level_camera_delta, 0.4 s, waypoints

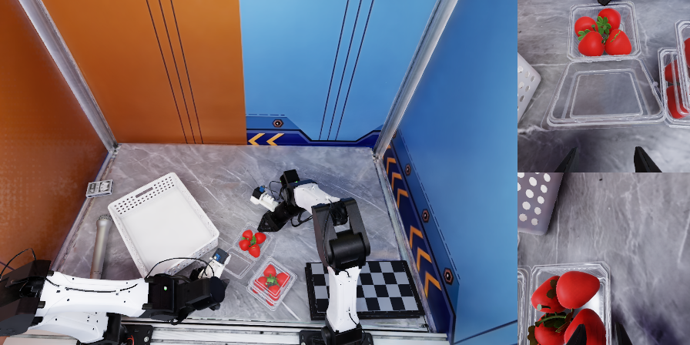R 5 873 480, -63 77 -7, 47 46 75, 23. L -120 831 293, 36 73 59, 84 3 -55, 43. Camera 920, -1 77 64, 100 1 0

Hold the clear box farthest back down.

R500512502498501499499 L501518501500498498499
